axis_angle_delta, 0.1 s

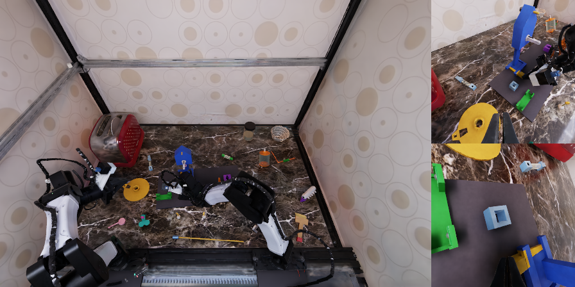R 314 114 35, 55 56 -62, 81 -19 55, 0. L 242 303 206, 65 -61 -45, -68 -74 1, 6. Camera -127 -56 885, 64 -1 -77, -1 -100 0

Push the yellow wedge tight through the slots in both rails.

right position: 0.8 -0.3 -0.5; rotation: -0.89 0.35 -0.30 1.5
left position: 0.0 0.0 0.0; gripper: 0.6
